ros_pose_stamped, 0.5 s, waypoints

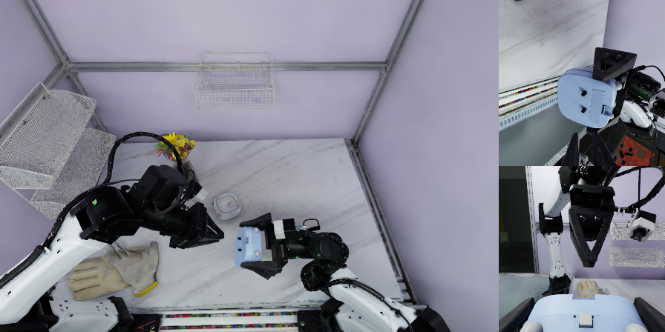R 127 -52 292, -3 97 23, 100 3 1, 90. L 133 13 326, 0 -73 -68, 6 -68 73, 15. Camera -119 -52 889, 63 -2 -78, -2 -100 1
right_pose: {position: {x: 0.1273, y: -0.0519, z: 0.2921}, orientation: {x: -0.429, y: -0.450, z: -0.547, w: 0.561}}
right_gripper: {position: 0.0895}
left_pose: {position: {x: 0.1328, y: 0.0130, z: 0.3261}, orientation: {x: 0.917, y: 0.029, z: -0.013, w: 0.398}}
left_gripper: {position: 0.0148}

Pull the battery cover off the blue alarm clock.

right_pose: {position: {x: 0.1326, y: -0.0504, z: 0.3026}, orientation: {x: -0.426, y: -0.430, z: -0.562, w: 0.563}}
right_gripper: {position: 0.0493}
left_pose: {position: {x: 0.1327, y: -0.0153, z: 0.3332}, orientation: {x: 0.908, y: 0.002, z: 0.000, w: 0.420}}
left_gripper: {position: 0.0140}
